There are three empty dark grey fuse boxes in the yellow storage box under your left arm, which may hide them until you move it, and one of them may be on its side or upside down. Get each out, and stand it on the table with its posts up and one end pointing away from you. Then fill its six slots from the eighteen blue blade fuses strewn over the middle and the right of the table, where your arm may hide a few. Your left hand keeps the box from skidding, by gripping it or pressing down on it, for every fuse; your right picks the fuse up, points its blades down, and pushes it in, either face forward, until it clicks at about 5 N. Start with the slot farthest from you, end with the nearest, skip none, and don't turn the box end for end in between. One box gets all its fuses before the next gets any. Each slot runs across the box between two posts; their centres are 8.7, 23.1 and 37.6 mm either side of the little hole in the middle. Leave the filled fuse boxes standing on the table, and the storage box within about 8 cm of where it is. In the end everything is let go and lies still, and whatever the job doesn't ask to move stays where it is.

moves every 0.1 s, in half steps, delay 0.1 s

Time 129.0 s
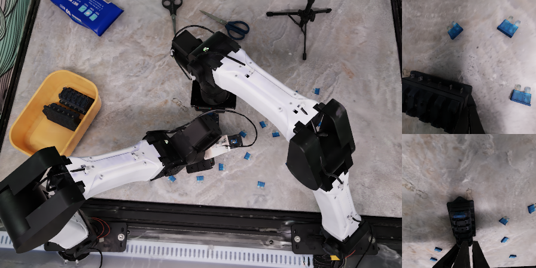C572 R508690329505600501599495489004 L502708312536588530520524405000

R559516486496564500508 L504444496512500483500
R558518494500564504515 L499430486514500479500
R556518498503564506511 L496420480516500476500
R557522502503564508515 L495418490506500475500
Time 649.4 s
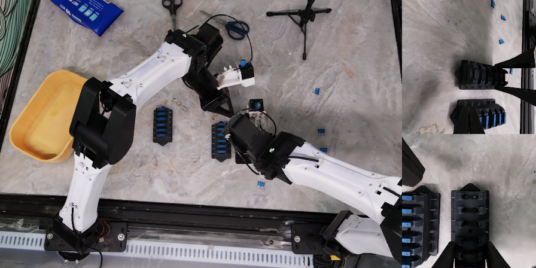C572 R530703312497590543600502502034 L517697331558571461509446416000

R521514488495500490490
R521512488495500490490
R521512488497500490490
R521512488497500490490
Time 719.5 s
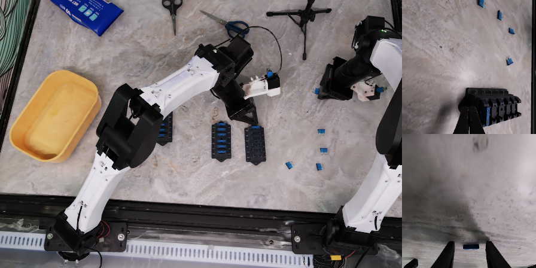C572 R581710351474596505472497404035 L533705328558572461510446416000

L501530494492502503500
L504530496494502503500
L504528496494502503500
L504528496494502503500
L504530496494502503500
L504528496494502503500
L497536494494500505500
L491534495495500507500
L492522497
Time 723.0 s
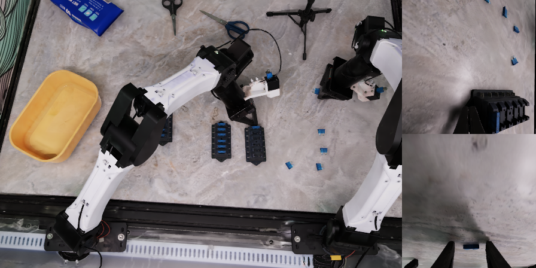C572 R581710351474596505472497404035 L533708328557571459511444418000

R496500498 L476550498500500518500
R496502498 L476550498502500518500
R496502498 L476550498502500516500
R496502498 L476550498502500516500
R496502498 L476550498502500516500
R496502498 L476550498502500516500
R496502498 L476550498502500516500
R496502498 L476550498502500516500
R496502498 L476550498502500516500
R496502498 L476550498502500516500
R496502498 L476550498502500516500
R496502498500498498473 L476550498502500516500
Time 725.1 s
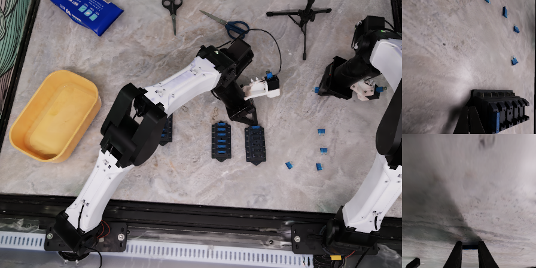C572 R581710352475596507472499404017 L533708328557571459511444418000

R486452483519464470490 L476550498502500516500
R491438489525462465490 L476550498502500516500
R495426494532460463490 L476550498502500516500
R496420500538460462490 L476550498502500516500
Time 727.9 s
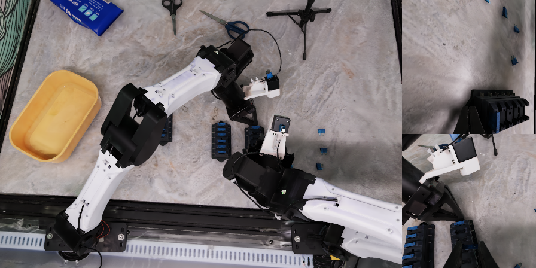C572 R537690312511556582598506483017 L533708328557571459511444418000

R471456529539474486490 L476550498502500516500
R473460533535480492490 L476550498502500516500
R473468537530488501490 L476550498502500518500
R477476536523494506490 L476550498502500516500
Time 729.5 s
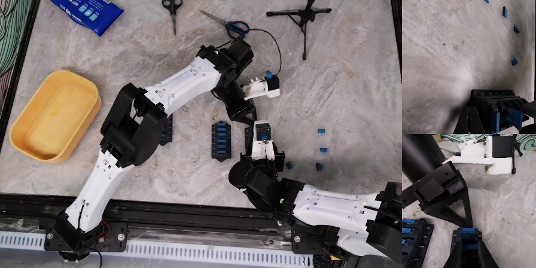C572 R534698317502542591600493501017 L533708328557571459511444418000

R491472515509502511490 L476550498502500518500
R491472515509502511490 L476550498502500516500
R491472515509502509490 L476550498502500516500
R491474513507502509490 L476550498502500516500
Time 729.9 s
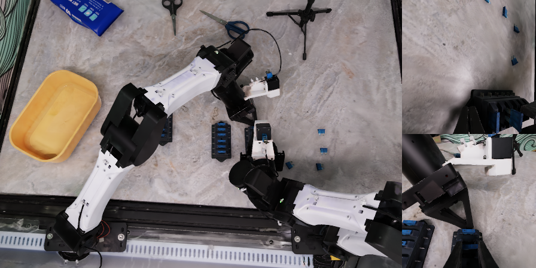C572 R534697317502541591600494501017 L533708328557571459511444418000

R491478509507502507490 L476550498502500518500
R493482507505502506490 L476550498502500518500
R493484507505500506490 L476550498502500516500
R494486505 L476550498502500516500
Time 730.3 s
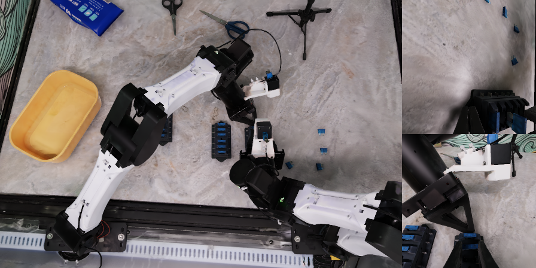C572 R533696318501539592600496501017 L533708328557571459511444418000

R498492502 L476550498502500518500
R498496502 L476550498502500516500
L476550498502500516500
L476550498502500516500
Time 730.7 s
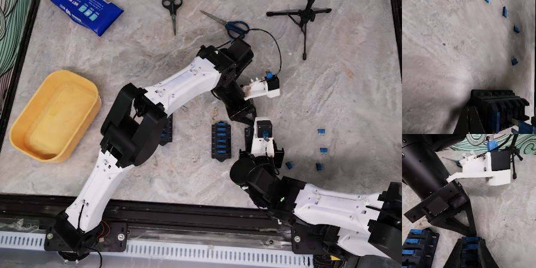C572 R533694319500538592600498501017 L533708328557571459511444418000

L476550498502500516500
L476550498502500516500
L476550498502500516500
R504504500 L476550498502500518500
R504504500 L476550498502500518500
R506504499 L476550498502500516500
R506504499 L476550498502500516500
R506506499 L476550498502500516500
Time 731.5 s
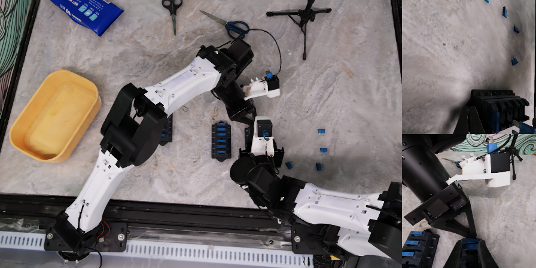C572 R533694319500538593600498500017 L533708328557571459511444418000

R506506497 L476550498502500518500
R504506496 L476550498502500516500
R504508496 L476550498502500516500
R506508495 L476550498502500518500
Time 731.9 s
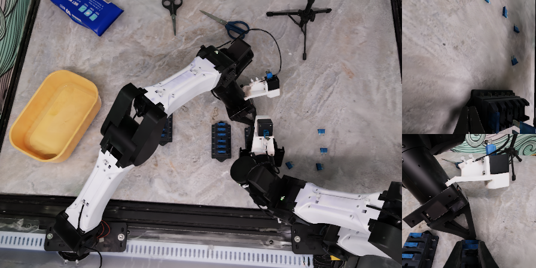C572 R533694320501537593600498500017 L533708328557571459511444418000

R506508495 L476550498502500518500
R504508496 L476550498502500516500
R502504498 L476550498502500516500
L476550498502500516500
L476550498502500518500
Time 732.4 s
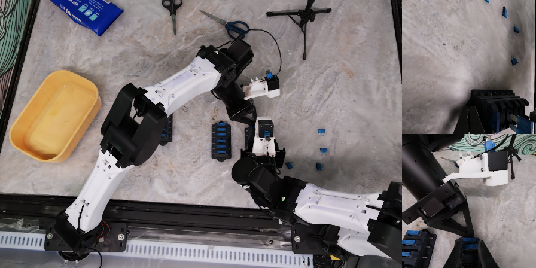C572 R534695319501538593600498500017 L533708328557571459511444418000

R498502500 L476550498502500516500
R498504500 L476550498502500516500
R498508500498500498490 L476550498502500516500
R500514500496500496490 L476550498502500518500
R502518500495500494490 L476550498502500518500
R502522500495500492490 L476550498502500516500
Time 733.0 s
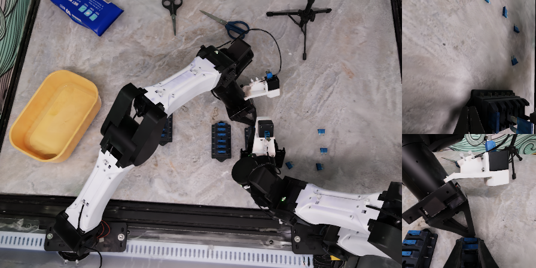C572 R533695319500538592600498500017 L533708328557571459511444418000

R502524500493500493490 L476550498502500516500
R500524500493500495490 L476550498502500518500
R500520500493500495490 L476550498502500518500
R500520500493500495490 L476550498502500516500
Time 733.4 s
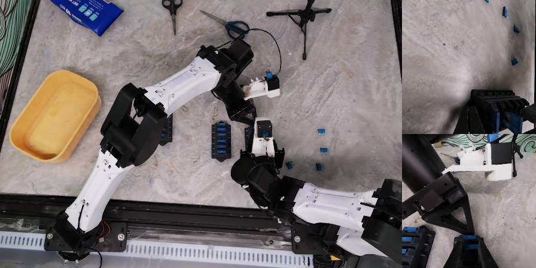C572 R534697319501540592600496501017 L533708328557571459511444418000

R500514500 L476550498502500516500
R500512500 L476550498502500516500
R500512500 L476550498502500518500
R500510500 L476550498502500518500
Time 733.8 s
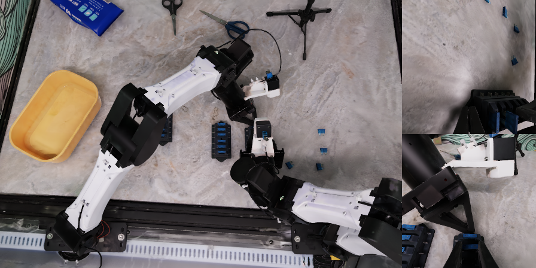C572 R534698319501541591600496501017 L533708328557571459511444418000

R500510500 L476550498502500516500
R500508500 L476550498502500516500
R500506500 L476550498502500518500
R500504500 L476550498502500518500
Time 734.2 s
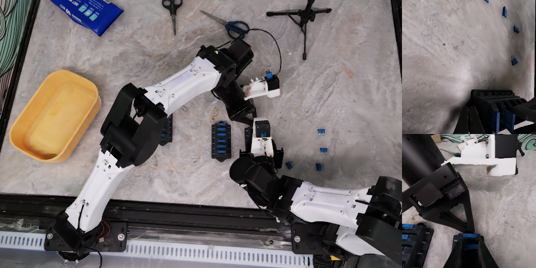C572 R534699319501541591600494501017 L533708328557571459511444418000

R500504498 L476550498502500516500
L476550498502500516500
L476550498502500518500
R500504500502500502504 L476550498502500518500
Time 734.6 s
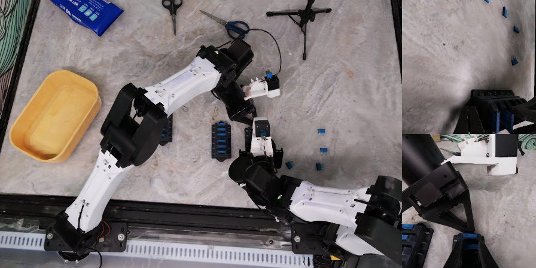C572 R533699319502542591600494501017 L533708328557571459511444418000

L476550498502500518500
R500504502504500502514 L476550498502500518500
R500506502504500504500 L476550498502500518500
R500502502504500504508 L476550498502500518500
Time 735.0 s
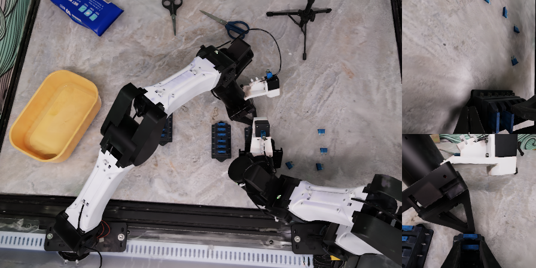C572 R533700319502541591600494500025 L533708328557571459511444418000

R498490502505500508500 L476550498502500518500
R494466505507500509500 L476550498502500518500
R494448505509500511500 L476550498502500518500
R498432504505500510500 L476550498502500518500
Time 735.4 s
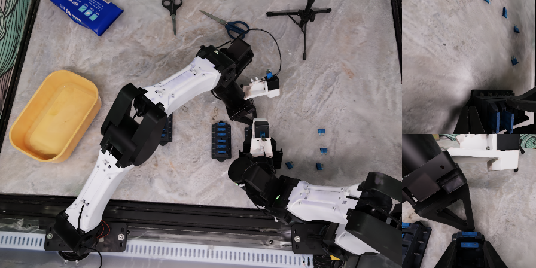C572 R534700319502541591600494500030 L533708328557571459511444418000

R502426504503500506500 L476550498502500518500
R526440495488502501500 L476550498502500518500
R551462487475502494500 L476550498502500518500
R568486479467502493500 L484522500503500510500
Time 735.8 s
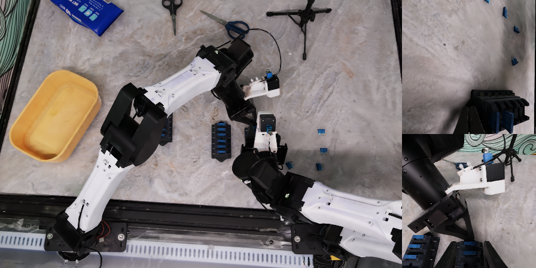C572 R535689320501542591600499500030 L533708328557571459511444418000

R572500475463500492500 L492492503504500502500
R569510471461496494500 L503464506508500495500
R550508475467496495500 L505458506507500493500
R552502473466494497500 L501452510511500493500
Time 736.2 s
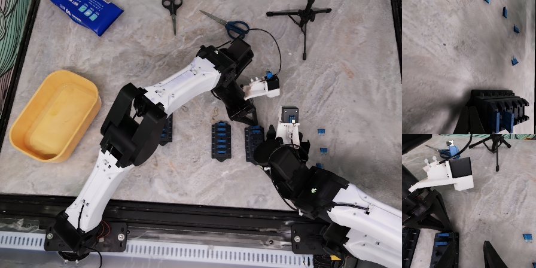C572 R547688317505556583600497496030 L533708328557571459511444418000

R558498472462492498500 L499446512513500491500
R558494476466492499500 L499444514513500491500
R558494472460490500500 L498422518517500486500
R555498468452486499500 L496402524522502482500
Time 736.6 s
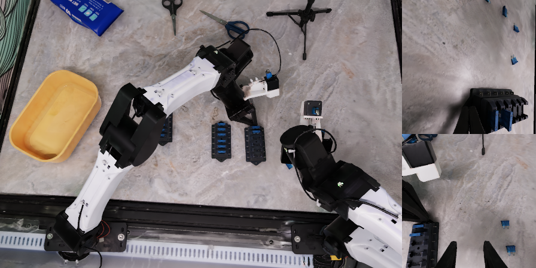C572 R558688315507570571600497493030 L533708328557572460511445417000

R548498475446486499500 L489394515529502487500
R530498479446484501500 L480394506534504495500
R508502483444482502500 L472412485543506506500
R505506485442484502500 L469430469550508513500
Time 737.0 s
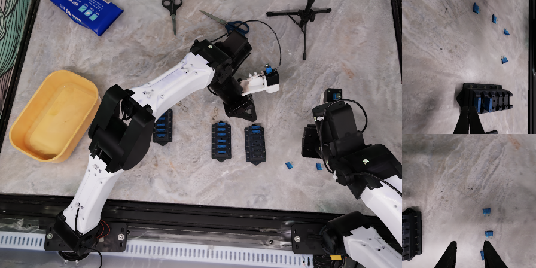C572 R567686313508586551600496492030 L531698329558574466509453412000

R505504487444486504500 L470448457554508519500
R509496489448488505500 L480454456560510518500
R509496489448490505500 L485458465562508518500
R509496487448490503500 L483460474564506518500
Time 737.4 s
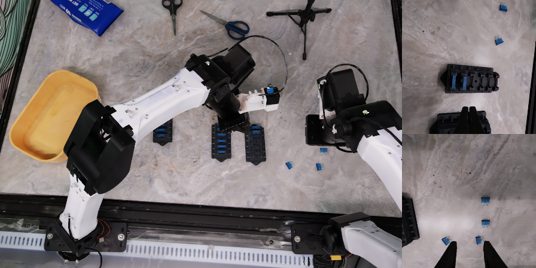C572 R569688314506597523600495495030 L525694318545587479508472404000

R506496483458490504500 L486462477564504518500
R504496481468492503500 L486464477564502516500
R502494480480492504500 L499470474562502516500
R500494484488494503500 L511474473562500516500
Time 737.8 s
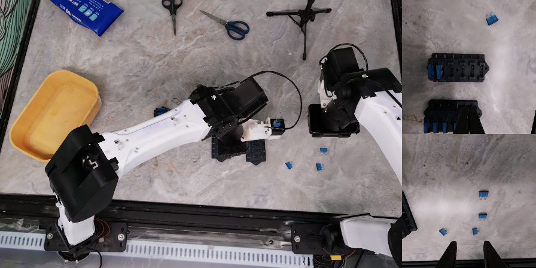C572 R570688314506600503600494497030 L522694309532595500502499400000

R499494488494494503500 L527482469562498516500
R499492494496494502500 L535490466562498514500
R500494496498494502500 L536496474557496512500
R500494498500494502500 L531508485551492511500
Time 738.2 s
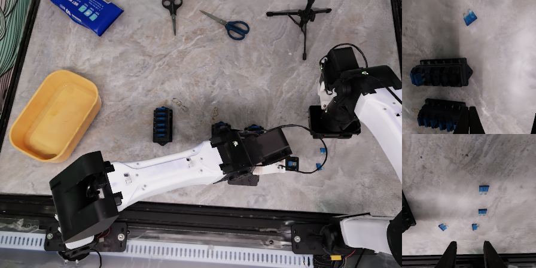C572 R571688313505600499600495497030 L527695297521595523493525403000

R500496498 L520506504537488506500
R500496498 L522502522528488499500
R500496500 L525492530521490492500
R500496500 L527492531517492490500
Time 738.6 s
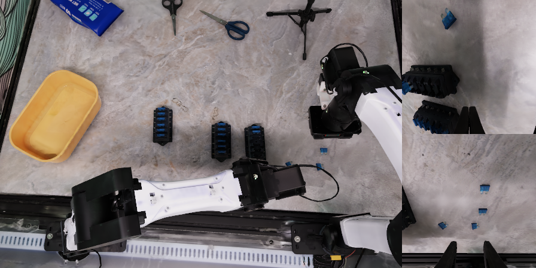C572 R571687312505600499600495500030 L529701293513592536489538408000

R500496502 L525496526513492491500
R500496502 L524494524511494489500
R500496502 L522492524509494487500
L522488524509494487500
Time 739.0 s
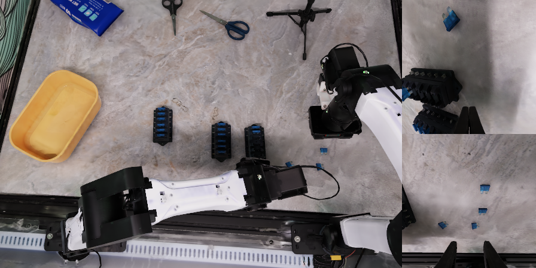C572 R571687312505600499600495500030 L530704295512591540489541409000

L518492524507494489500
L515496525507494491500
L513492525507496491500
L512488523507496491500
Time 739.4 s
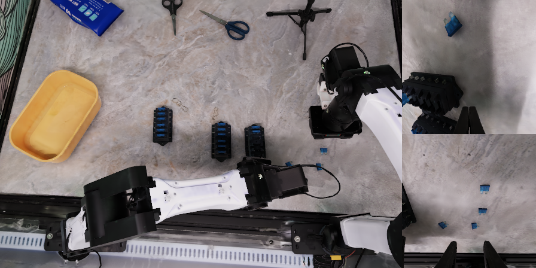C572 R571687312505600499600495500030 L531705296513591540491541409000

L512488521507496491500
L510488519507496493500
L508488517505496493500
L508486517505496493500
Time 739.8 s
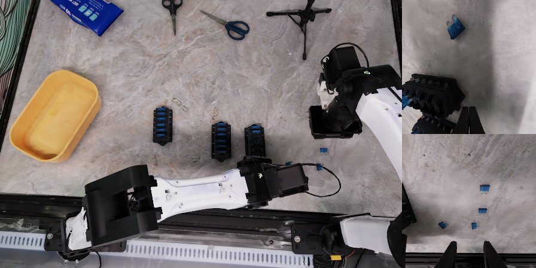C572 R571687312505600499600495500030 L532706296514590540491542409000

L508486517505496493500
L508484517505496493500
L508486515505498493500
L507486511506498495500
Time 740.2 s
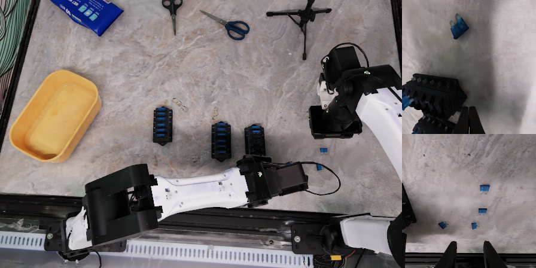C572 R571687312505600499600495500030 L532706298514590541492542410000

L507488505
L504490502
L504490500
L504492500
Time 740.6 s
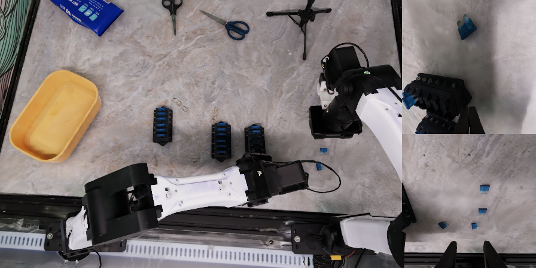C572 R571687312505600499600495500030 L532705299514589543493544411000

L504492500
L504492498
L504492498
L502494498
L500496500
hold
